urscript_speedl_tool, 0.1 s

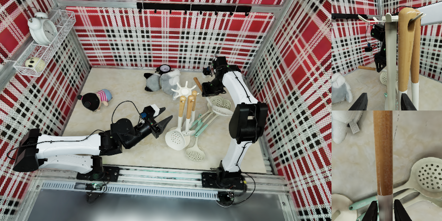R 222 720 593, -21 94 28, 95 13 27, 19. L 6 572 369, 79 -6 61, 61 6 -79, 44. Camera 885, 1 83 56, 100 -1 0

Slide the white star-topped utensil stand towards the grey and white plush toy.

speedl(in_tool([0.000, 0.000, 0.000, 0.00, 0.00, 0.00]), a=5) # right
rq_move(255) # right
speedl(in_tool([-0.031, -0.004, -0.015, -0.20, -0.14, -0.04]), a=5) # left
rq_move(132) # left
